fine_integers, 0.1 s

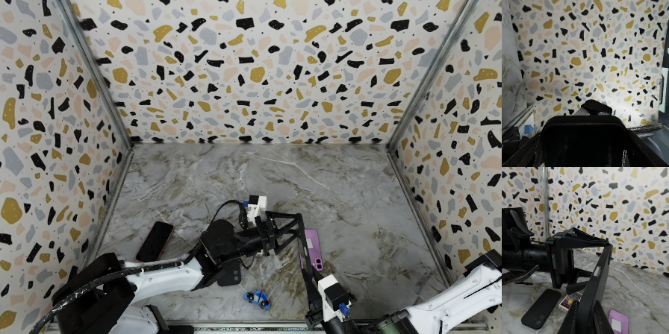R 78 -73 289, 92 39 2, 39 -91 12, 14. L 197 -54 276, 27 -95 12, -5 11 99, 74. Camera -138 62 889, 65 -1 -76, 0 -100 1
7797,-7335,28910,-20003,-5380,-20875,1443,19691,-5368,27626,14392,1878,2398,7392

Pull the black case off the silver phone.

6241,-5903,29061,-19638,-5548,-20028,0,19756,-4629,28211,14256,2214,2865,6352
